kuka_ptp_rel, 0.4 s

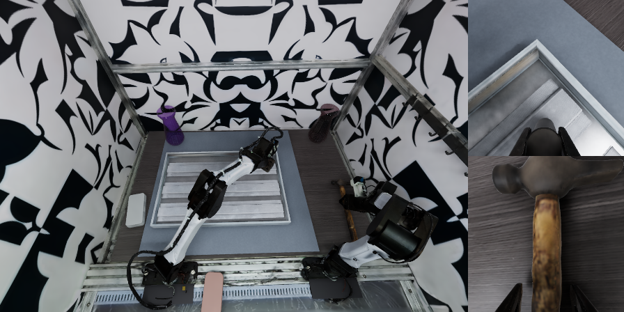R joints -44 90 42 -25 -23 -31, 259 -463 19, 45 8 -89, -12 -98 -15, 43. L joints -42 141 119 -28 -1 1, 467 -116 63, 48 -42 -77, -67 -74 -1, 23. Camera -101 72 880, 60 -2 -80, -3 -100 0

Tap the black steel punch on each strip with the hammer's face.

R: PTP_REL {A1 0.06, A2 -1.48, A3 1.57, A4 -3.00, A5 0.27, A6 0.28}
R: GRIP(0.0)
L: GRIP(9.5)
